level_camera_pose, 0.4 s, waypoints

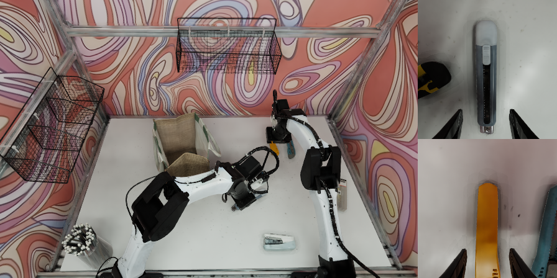R 297 857 685, 0 96 29, 100 0 1, 50. L 132 840 396, 30 94 15, 48 -1 -88, 53. Camera 888, 0 77 63, 100 0 0
R574714421500596529600500501050 L533710349530594515548499412053

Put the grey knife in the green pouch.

R575703419500595531600500501051 L535716350525596514549499413054
